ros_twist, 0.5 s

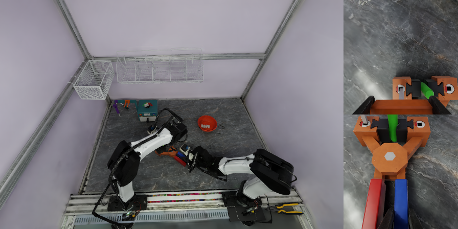R 229 -13 31, 48 60 -64, 78 -62 0, 16. L 277 142 115, 30 42 -86, 76 -64 -4, 66. Camera -106 77 873, 63 -2 -78, -3 -100 0

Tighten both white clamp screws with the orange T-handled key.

right_twist: {linear: {x: 0.000, y: 0.000, z: 0.000}, angular: {x: 0.00, y: 0.00, z: 0.00}}
right_gripper: {position: 0.000}
left_twist: {linear: {x: 0.000, y: -0.001, z: -0.014}, angular: {x: 0.04, y: 0.03, z: 0.00}}
left_gripper: {position: 0.050}
